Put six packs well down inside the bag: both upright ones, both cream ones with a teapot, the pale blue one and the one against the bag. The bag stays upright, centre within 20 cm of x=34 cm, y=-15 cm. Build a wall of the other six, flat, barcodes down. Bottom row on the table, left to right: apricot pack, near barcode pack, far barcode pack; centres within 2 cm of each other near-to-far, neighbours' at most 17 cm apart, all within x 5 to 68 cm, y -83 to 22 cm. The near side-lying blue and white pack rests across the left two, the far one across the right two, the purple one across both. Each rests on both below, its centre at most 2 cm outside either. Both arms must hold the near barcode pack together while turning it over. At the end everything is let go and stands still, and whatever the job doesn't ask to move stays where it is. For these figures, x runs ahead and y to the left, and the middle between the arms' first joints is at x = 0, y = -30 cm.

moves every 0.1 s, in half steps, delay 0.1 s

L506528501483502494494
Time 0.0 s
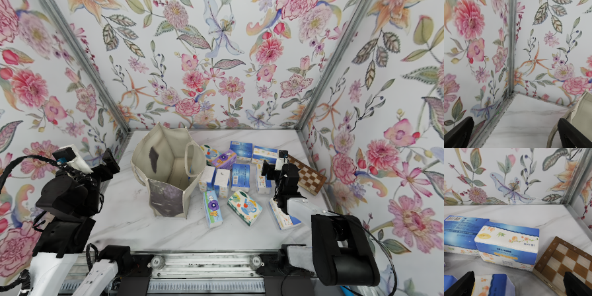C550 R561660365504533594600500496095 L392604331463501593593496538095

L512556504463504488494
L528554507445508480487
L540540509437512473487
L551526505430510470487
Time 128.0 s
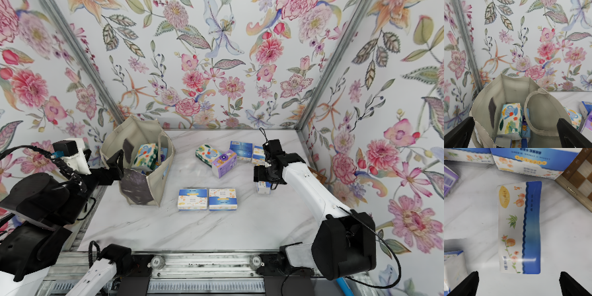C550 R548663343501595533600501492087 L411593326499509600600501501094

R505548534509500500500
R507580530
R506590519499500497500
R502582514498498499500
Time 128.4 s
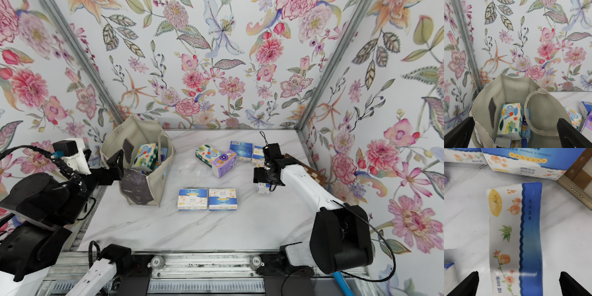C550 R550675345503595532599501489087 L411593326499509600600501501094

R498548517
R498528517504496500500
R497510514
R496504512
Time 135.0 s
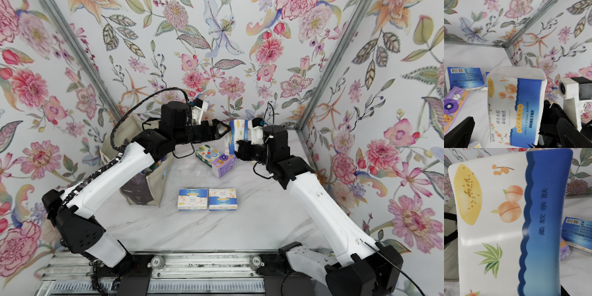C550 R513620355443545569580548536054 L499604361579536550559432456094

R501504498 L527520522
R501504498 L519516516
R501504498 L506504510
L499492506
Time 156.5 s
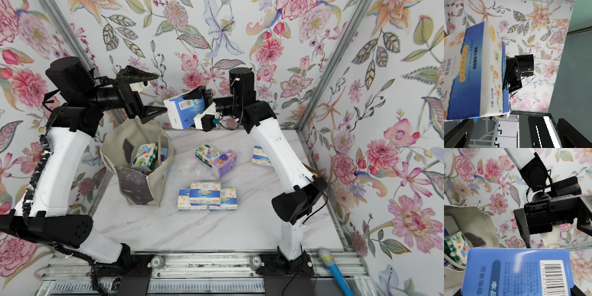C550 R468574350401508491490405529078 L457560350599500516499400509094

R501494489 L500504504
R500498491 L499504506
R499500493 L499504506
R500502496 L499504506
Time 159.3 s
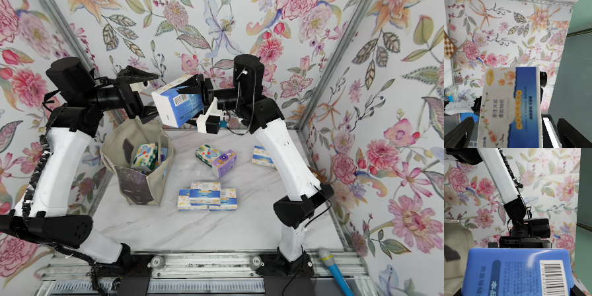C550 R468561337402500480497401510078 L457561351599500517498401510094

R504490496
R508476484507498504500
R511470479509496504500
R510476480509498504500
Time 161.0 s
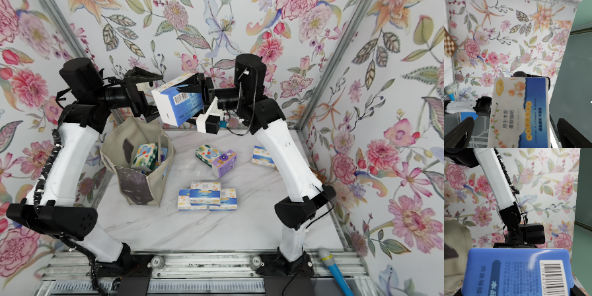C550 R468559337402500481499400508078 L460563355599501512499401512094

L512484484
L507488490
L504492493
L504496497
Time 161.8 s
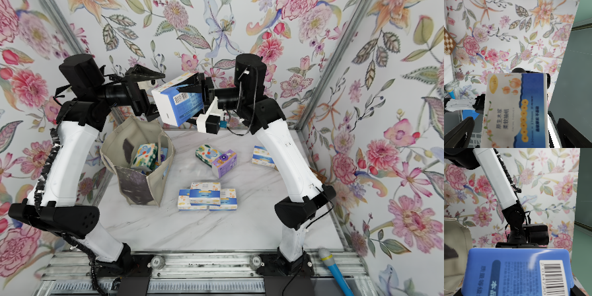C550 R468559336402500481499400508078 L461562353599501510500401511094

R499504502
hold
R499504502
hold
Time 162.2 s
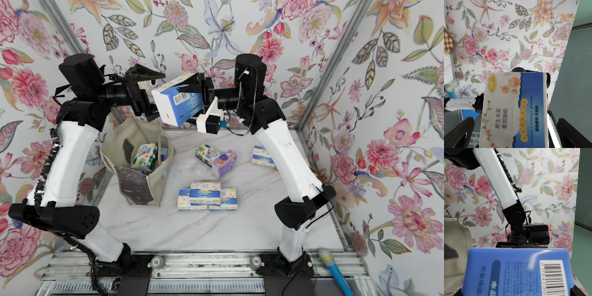C550 R468559337402500481499400509078 L461561353599501510500401511094

hold
hold
hold
hold
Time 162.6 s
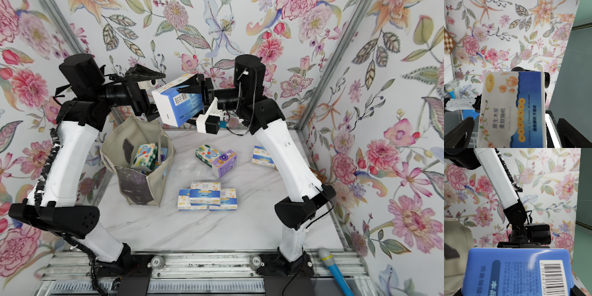C550 R468560337402500481498400509078 L461561353599501510500401511094

hold
L510500503
L518500504500498500500
L530500506
L536500509
L541500512
L545502513
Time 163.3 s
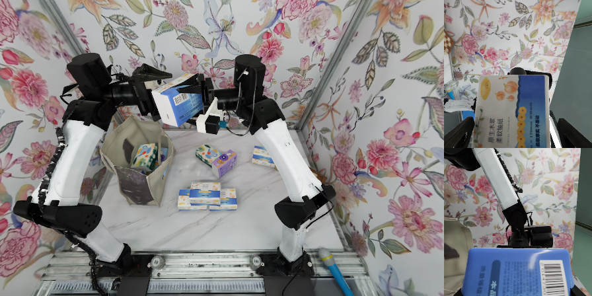C550 R468560337402500481499400509078 L468561353600501509500401510094

L546502512
L545502509
L534502508498496499500
L526500506500498500500
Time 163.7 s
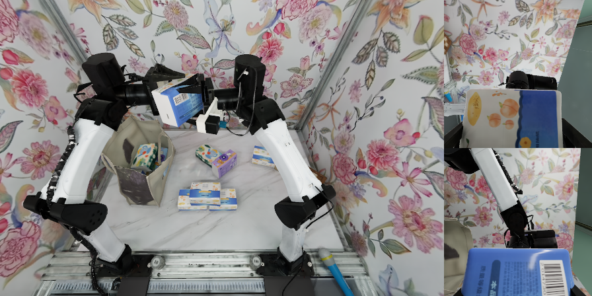C550 R468560337402500481499400509078 L476562353600501508500401510094

L512500508
L504500509
L500502504
hold
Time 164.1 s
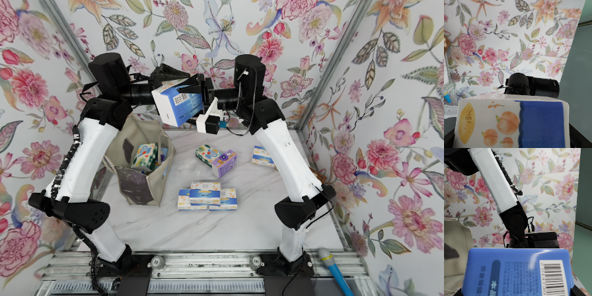C550 R468560337402500481499400509078 L477562353600501508500401510094

L501500503498498499494
L501500503498498499494
L499500502498498499487
L499500502498500499487
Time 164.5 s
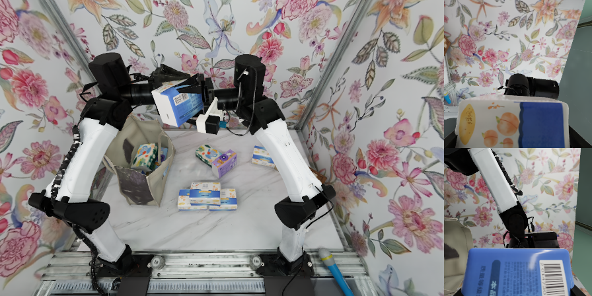C550 R468560337402500481499400508078 L477562354600501509500401510085

L499500502498500499487
L500500500500500500487
L500500500500500500487
L499500502500500500487
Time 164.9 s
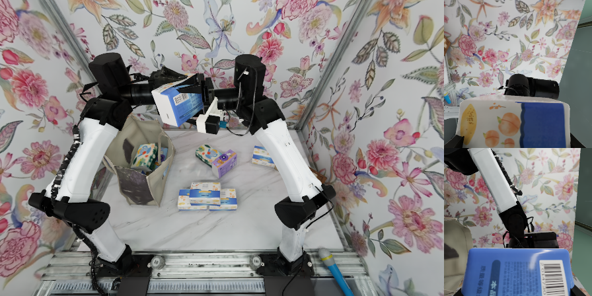C550 R468560337402500481499400509078 L477562354600501509500401510078

L499500502500500500494
L500500500500500500494
L500500500500500500494
L500500500500500500504
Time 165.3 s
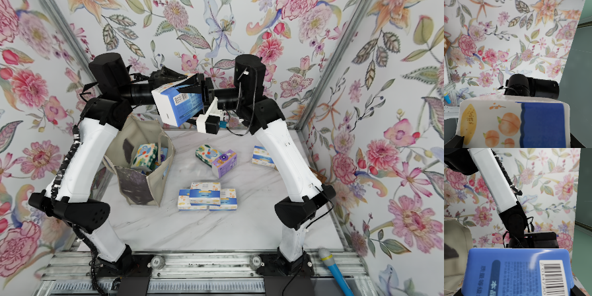C550 R468560337402500481499400509078 L477562354600501509500401510078

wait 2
R500500500498500499518
R500500500498500499518
R500500500498500499511
hold
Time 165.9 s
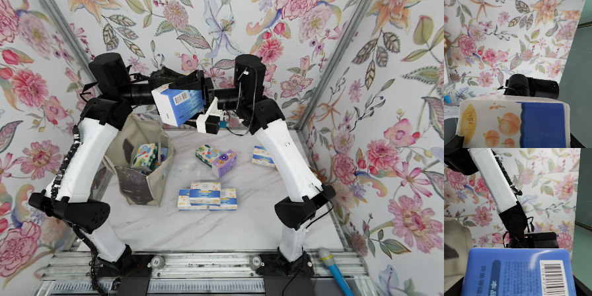C550 R468560337402500481499400509094 L477562354600501509500401511078

hold
hold
R501498498500498500500
R501500498
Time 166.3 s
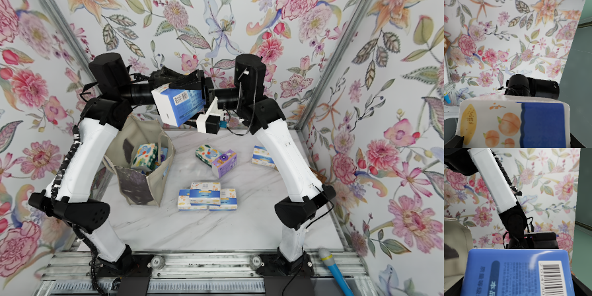C550 R468559336402500481499400509094 L477562354600501509500401511078

R510500498500494500500
R519502498500494500500
R542504505
R564508514496498498500
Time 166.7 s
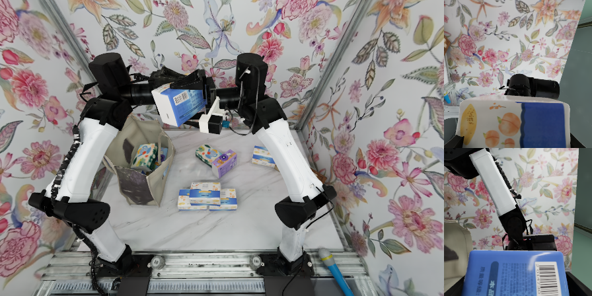C550 R471559336402500479498400509094 L477562354600501509500401511078

R579514521493504496500
R582516523487508496500
R581530529478514491494
R582544537468518488494
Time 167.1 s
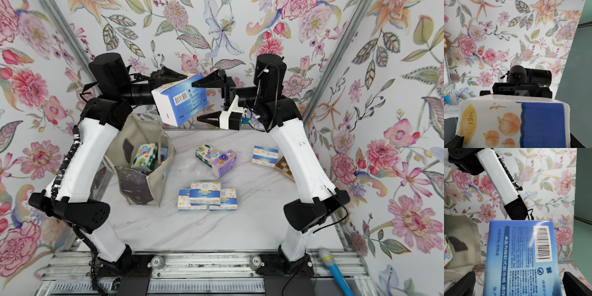C550 R484561341401501485497401515092 L477562354600501509500401511078

R589562546456528485494 L499502502
R595578552446534482500 L499504502502498501500
R599588552440540481500 L510520503506500505500
R601596553436544481500 L521534502513500511500
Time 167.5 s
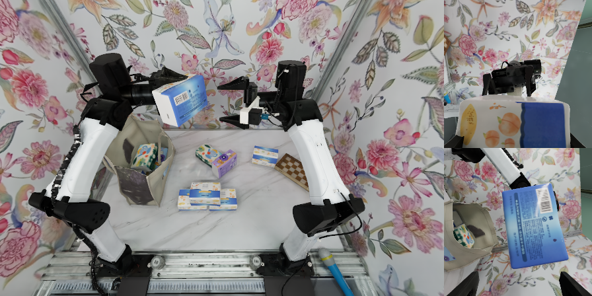C550 R501569350400507502495407537086 L477563354600502510501401511078

R594608554429548480500 L553566497518506518500
R590614554426548479500 L579596495520512523500
R581622554425548476500 L596618492524516528500
R575630555423548475500 L597632493527516531500
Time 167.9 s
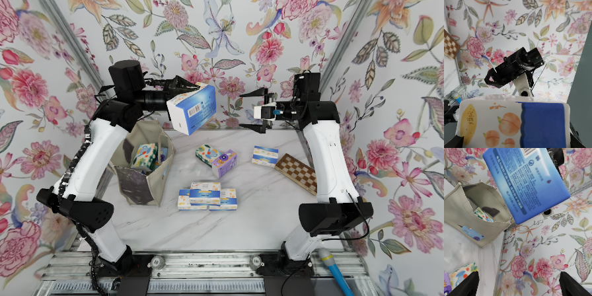C550 R516582358405520523500425566086 L489573353599510504510400501078

R571644564423548475500 L591636492534516535500
R569652568421548474500 L587636487539516535500
R572658567422548472500 L580634482545518536500
R573662563422546472500 L579628477551520537500
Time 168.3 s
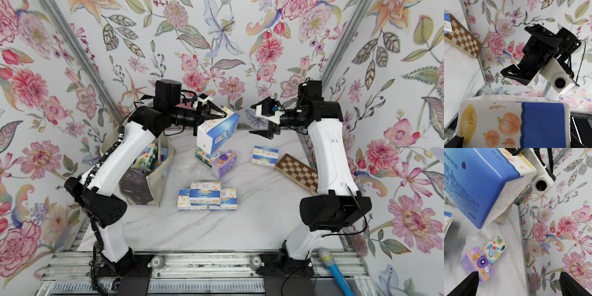C550 R526600366415540534510450586086 L505595350596527497526405485078

R581660558426546470500 L575628475556522537500
R586654552430544470500 L572630476558524536500
R591652545437542469500 L570628477563528536500
R594652540440542468500 L567626478565532535500
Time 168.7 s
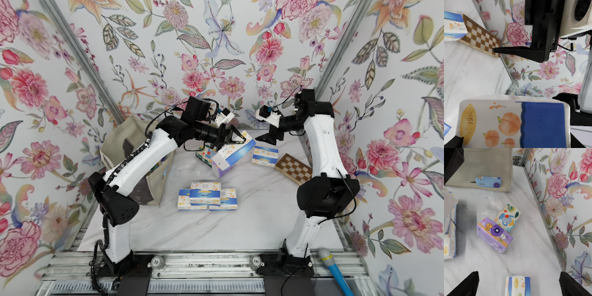C550 R538621375430563534525477594086 L519614345589544495538418457078

R591650537445538471500 L568626480568536534500
R587646537449534472500 L567618482569538532500
R567616527461526480500 L565606481572542527500
R549590518470518485500 L565594481575546524500
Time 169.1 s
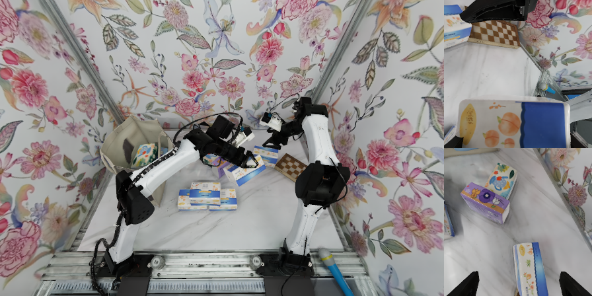C550 R551641382445579528539495592086 L531637340579562494540442428078

R527554504480510490500 L564590478574548521500
R514532503488504496500 L568590480575550520500
R507524499490502497500 L572590478572550516500
R505526498491502500500 L579584481571550511500
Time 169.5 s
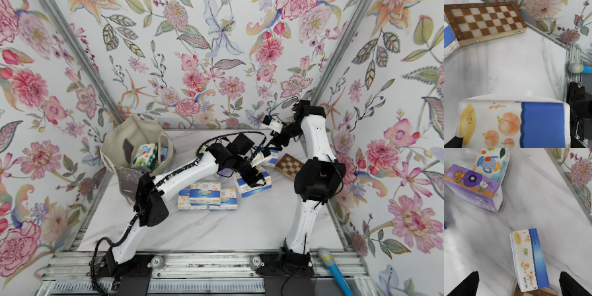C550 R553644383449582527542496591086 L541655334569573497524474406078

R505528498491502500500 L561590481557542506500
R504528497490502502500 L542598483546534503500
R504528497488502501500 L509598491528520503500
R502526496490500502500 L490594502515512501500
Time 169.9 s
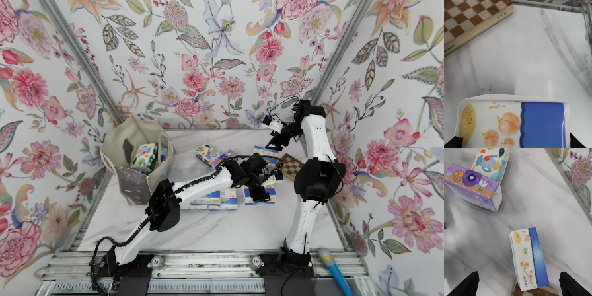C550 R554646383450582526542498591086 L548674327563578499505495400078

R502516496493500501500 L487566509510506498500
L489542513507504495500
R499494497 L496514513506502492500
R498494499 L497502514506500492500
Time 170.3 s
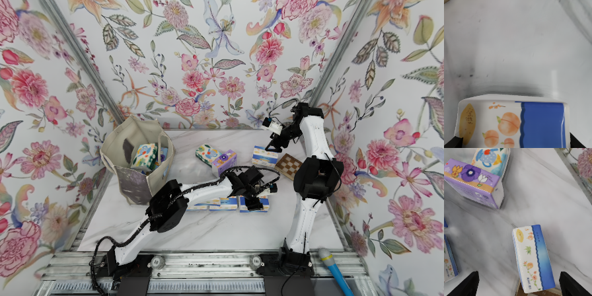C550 R554648383449583523543502590086 L545687326561579499503497400077

R499494502 L494496513
R499494502 L491494509
R499494502 L489492508
R499494502 L489494508
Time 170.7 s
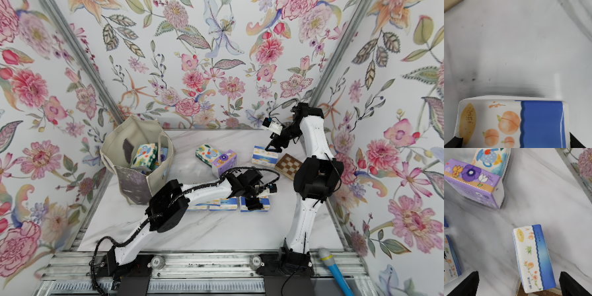C550 R554648382449583522543502590086 L546687327563578501503499400077

R499494502 L487494507
R499494502 L488494505
R499494502 L488494505
R499496502 L489494504
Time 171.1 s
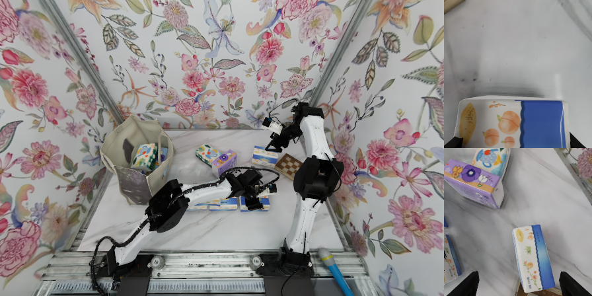C550 R554648383449583523543501590086 L545687328563578501503499400077

L492494503
L495496497
L498496495
L499496493
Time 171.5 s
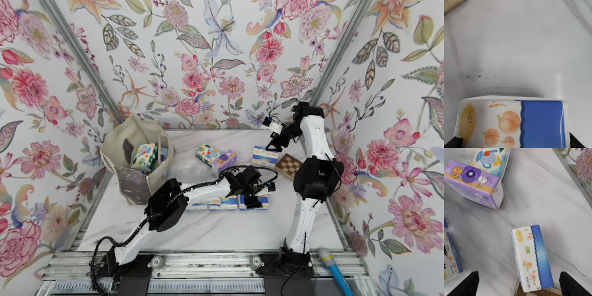C550 R554647383449583523543501590086 L544687329563578502503499400077

L501494494
L501494494
L503496495
L502496496
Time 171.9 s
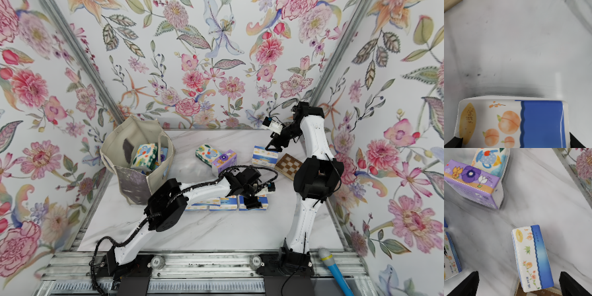C550 R554647383449583523543501590086 L544687328562578501503499400077

L504496497
L504496497
L504496497
R498512499503488504500 L504496497498502499518
R494522499504476509500 L504496497498502499518
R507562517504470515500 L504496497498502499512
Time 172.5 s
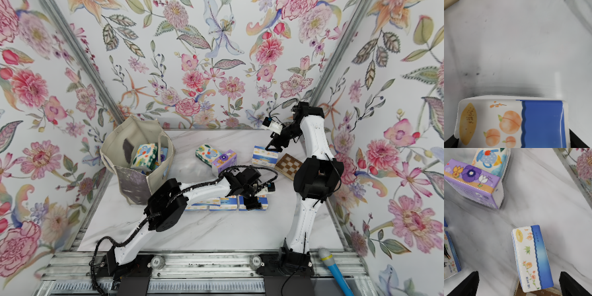C550 R554648383449583522539500592086 L543688328561579500503498400093

R523596534501468521500 L504496500
R526594533499476520500 L499488502500500500500
R519574521500482518500 L493480501
R499526502503486513500 L486452502504504500500
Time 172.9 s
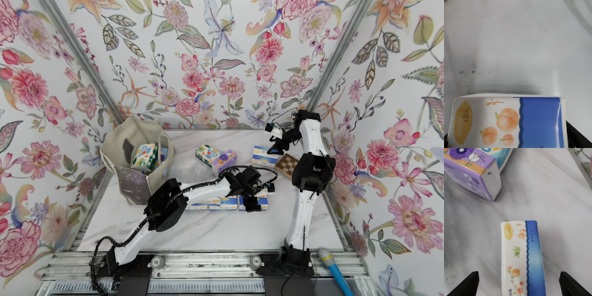C550 R560665388441579514529504595086 L543688327560580498503496400094

R491492500506490510500 L481422506510506498500
R487484498505494507500 L471396526525516495500
R487492496501496507500 L463384544538522490500
R487498494498496508500 L448384568554528491500
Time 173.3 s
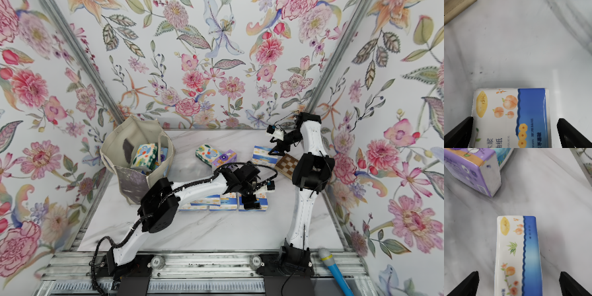C550 R560664389440578516527501596086 L540674328563578501497504400094

R487498494498498508500 L437392582566530493500
R489500495499498506500 L427408584574532499500
R493502496 L426420586581532504500
R495502497 L429418588584530506500
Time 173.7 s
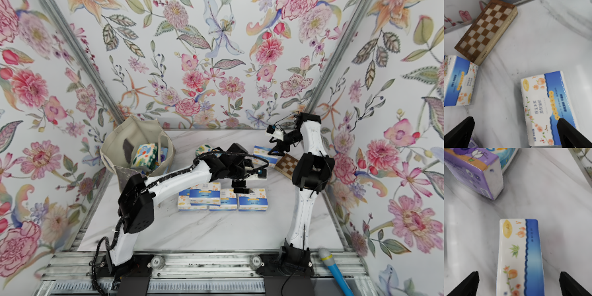C550 R559664388437577514526503597086 L529655340568572515484535408094

L433412590588528508500
L433404590591524510500
L433400590595522511500
R501496503 L429400588595518516500
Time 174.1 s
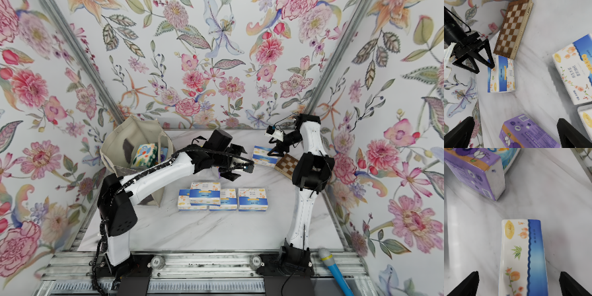C550 R559665388437576514525504597086 L518639351570563533471568432094

R501494503 L428400587594514518500
R501494503 L426406582587508519500
R502494501 L426412577580502520500
R502494501 L443434561561498517500
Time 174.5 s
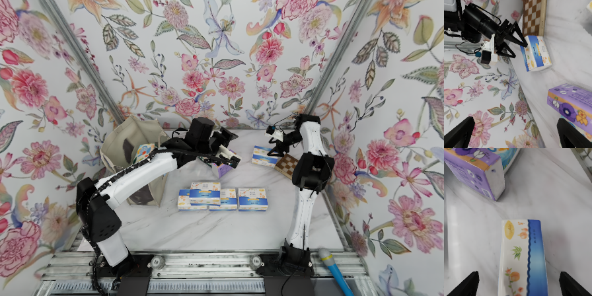C550 R559665388437576514525503597086 L506623362569550552462587467094

R502494501 L459454547545496513500
R500494500 L479480532528496507500
R500494500 L490496524517496506500
R500496500 L494502521510496503500
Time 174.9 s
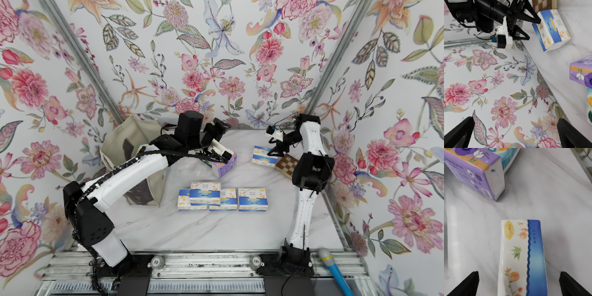C550 R559665388437576514525503597086 L502617365568544559458589482094

R500496500 L495502520508494502500
R500494500 L495502520506494501500
R500496500 L495502520507494499500
R501496498 L496502518504494500500
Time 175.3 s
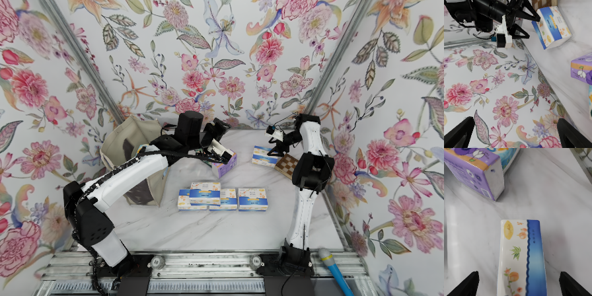C550 R559665388437576514525503597086 L501617366567543560458589484094

R501496498 L496504512
R501496498 L500504509
L502506505
L504506502
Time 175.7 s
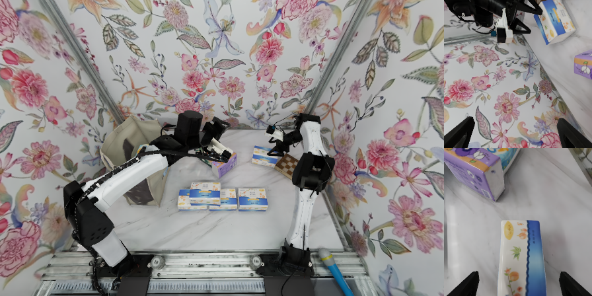C550 R559664388437576515525502597086 L501617367566542563458590484094

L502508501
L502508501
L502508501
L502508501
L502508501
L502508501
L502506501
L502506501
hold
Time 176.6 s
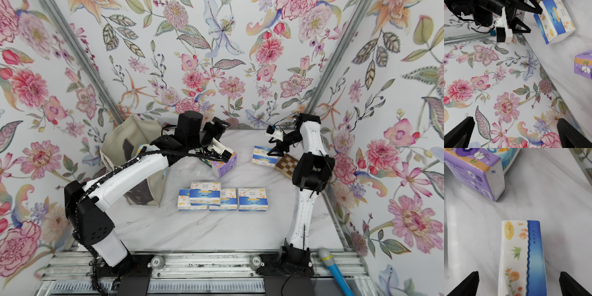C550 R559664388437576515525503597086 L501617368566542562458589484094

hold
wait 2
R499512515505500498500
R498524530513498496500
R482554527511498496500
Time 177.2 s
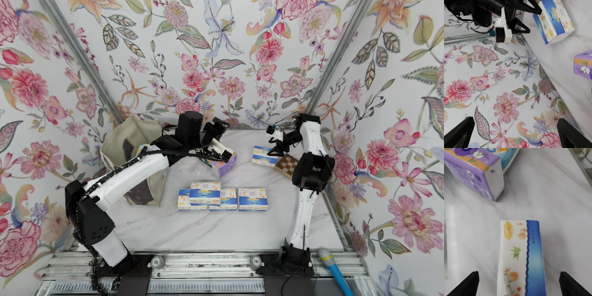C550 R559665389437576516525501597086 L501618368566542562458589484094

R469580518504496497500
R462584508500496500500
R466574510501498498500
R479552510501502498500
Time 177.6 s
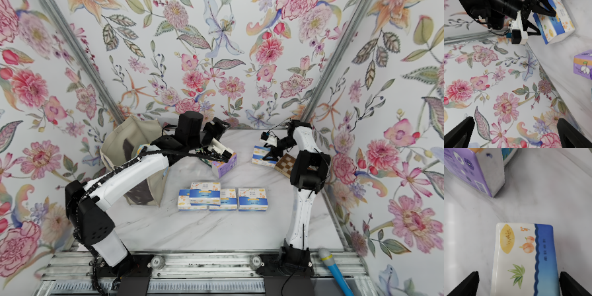C550 R553679389436576512521503598086 L501618368566542562458589484094

R490532511
R500512513
R502504510
R502502505
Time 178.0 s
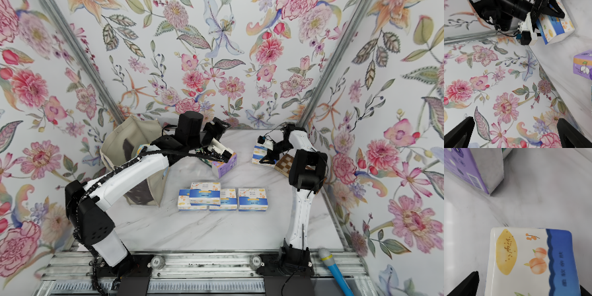C550 R552682389436576513522501598086 L501618368566543562458589484094

R501502503
R501502503498502499494
R501502503496502498494
R499500502496502498487
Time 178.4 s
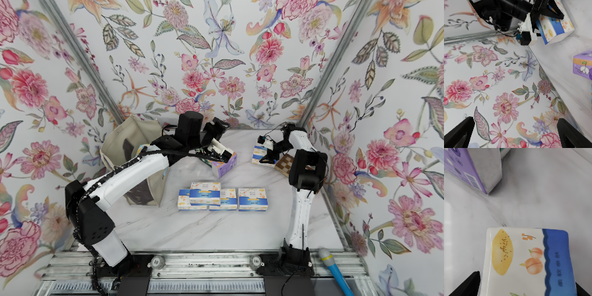C550 R552682390437576514522501598081 L501618368566543562458589484094

R500502500498502499487
R500504500497500501487
R501504498497500501487
R501504498497500501487
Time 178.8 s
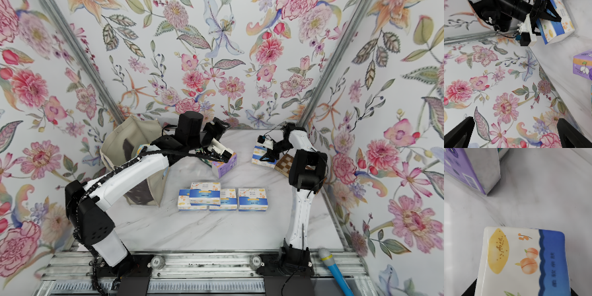C550 R552682390437577514523501597062 L501618368566543562458589484094

R499506497497500501487
R498506499497500501487
R500504500499500502487
R500504500499500502487
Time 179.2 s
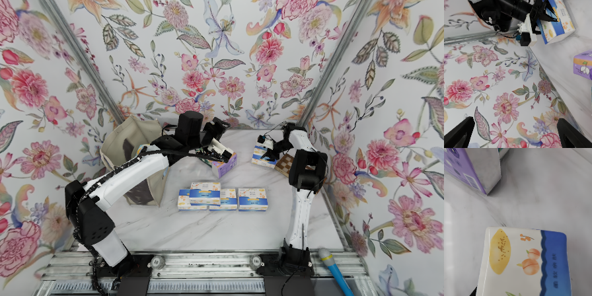C550 R552682390437577513523502597055 L501618368566542562458589484094

R500506500500500500494
R499506502500500500494
R499506502500500500494
R500506500500500500504
